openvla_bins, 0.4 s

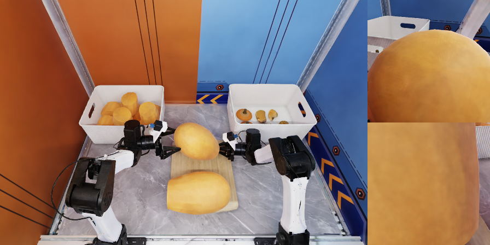R 154 126 980, -97 -1 24, 18 -74 65, 14. L -33 73 840, 98 -7 17, 17 73 -66, 93. Camera 873, -1 -65 -76

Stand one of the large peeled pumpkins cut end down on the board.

130 129 130 126 131 128 38 131 127 128 127 127 129 255
